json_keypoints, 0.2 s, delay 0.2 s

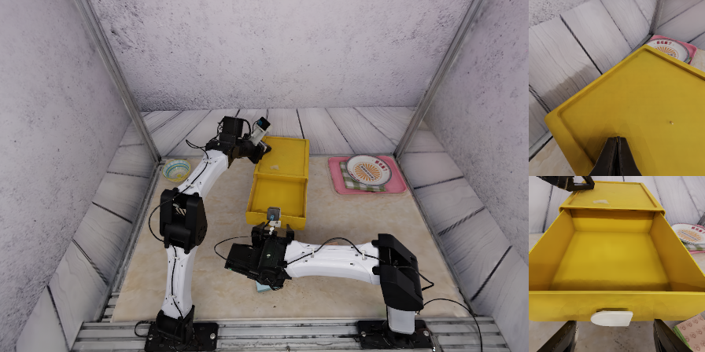R 251 29 196, 91 -16 -38, -16 -99 3, 65. L 558 47 236, 52 -71 -48, -81 -59 -2, 0. Camera -143 59 872, 66 0 -75, -1 -100 -1
{"right": {"points": [142.0, 48.8, 241.8, 258.0, 71.3, 194.4, 244.2, -12.5, 197.1]}, "left": {"points": [495.8, 131.7, 294.0, 550.0, 41.1, 236.0, 566.2, 52.8, 236.3]}}

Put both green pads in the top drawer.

{"right": {"points": [117.8, 39.6, 243.6, 231.5, 69.1, 191.8, 219.7, -21.4, 194.8]}, "left": {"points": [496.6, 131.1, 285.5, 549.2, 41.0, 225.2, 565.4, 52.7, 225.2]}}
